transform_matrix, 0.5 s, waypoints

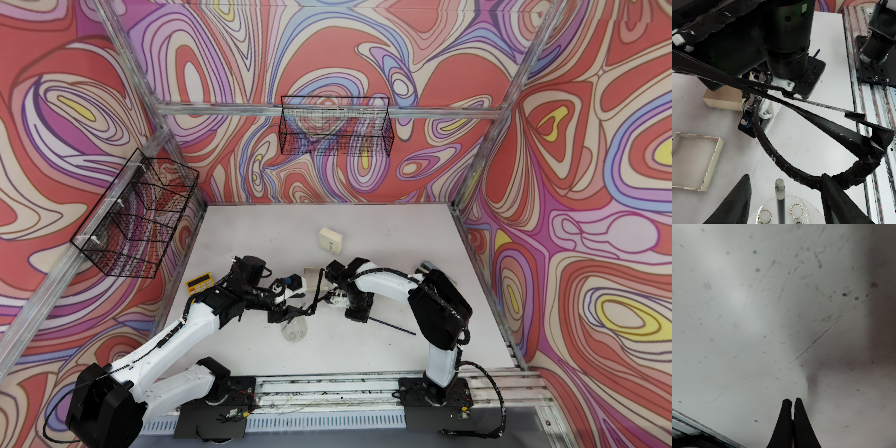R 208 -109 42, -5 -19 -98, 94 -33 2, 5. L 187 76 174, 13 -83 -55, -99 -17 2, 50. Camera -142 -6 911, 65 -1 -76, 0 -100 2
right matrix: 0.330 0.943 -0.050 0.208 0.924 -0.333 -0.190 -0.109 -0.195 0.016 -0.981 0.042; gripper: 0.005
left matrix: 0.106 -0.985 0.133 0.187 -0.537 -0.169 -0.827 0.076 0.837 0.016 -0.547 0.174; gripper: 0.050

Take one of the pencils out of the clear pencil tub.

right matrix: 0.298 0.950 -0.089 0.199 0.918 -0.311 -0.246 -0.125 -0.262 -0.009 -0.965 0.017; gripper: 0.001
left matrix: 0.131 -0.979 0.157 0.193 -0.545 -0.204 -0.813 0.068 0.828 0.021 -0.560 0.158
